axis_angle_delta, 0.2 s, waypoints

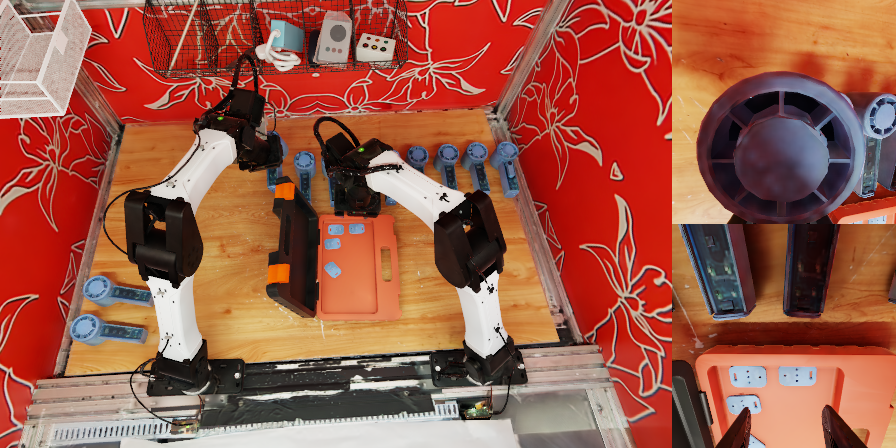R 351 -50 79, 9 5 -100, -4 -100 -5, 48. L 482 145 119, 37 -24 -90, 1 -96 26, 29. Camera -103 5 888, 47 -1 -88, -3 -100 0

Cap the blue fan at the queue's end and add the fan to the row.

right position: -0.3 -0.7 -1.2; rotation: -0.45 0.74 0.50 4.8; gripper: 4.9
left position: 0.3 2.8 -2.4; rotation: 0.96 0.22 0.19 8.7; gripper: 0.0
